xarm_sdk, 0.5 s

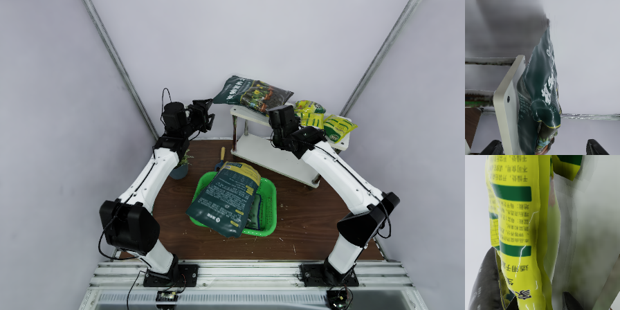R 468 -173 371, 83 -44 -35, -36 6 -93, 27. L 516 151 413, 85 -52 -3, 4 1 100, 65. Camera -49 62 792, 65 0 -76, 0 -100 -1
right.set_servo_cartesian([467.8, -172.8, 371.2, -110.6, -6.5, -115.6])
right.set_gripper_position(244)
left.set_servo_cartesian([515.6, 150.9, 413.0, 91.5, 1.6, 58.4])
left.set_gripper_position(587)

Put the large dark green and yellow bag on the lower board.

right.set_servo_cartesian([386.1, -132.3, 389.4, -111.1, -21.5, -88.7])
right.set_gripper_position(252)
left.set_servo_cartesian([515.4, 150.7, 412.8, 91.5, 1.6, 58.3])
left.set_gripper_position(589)
